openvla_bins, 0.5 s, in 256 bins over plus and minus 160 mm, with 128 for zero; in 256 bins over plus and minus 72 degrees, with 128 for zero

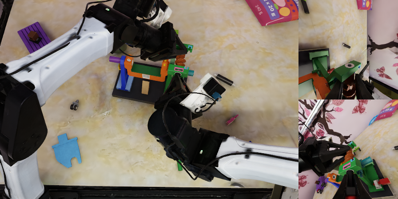R 72 -44 616, 5 -82 57, 72 42 54, 15. L 77 -126 648, 75 17 64, 66 -17 -73, 24. Camera 712, -1 -41 -91

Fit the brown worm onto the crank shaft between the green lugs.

126 131 128 126 126 125 70 128 128 128 128 128 128 63
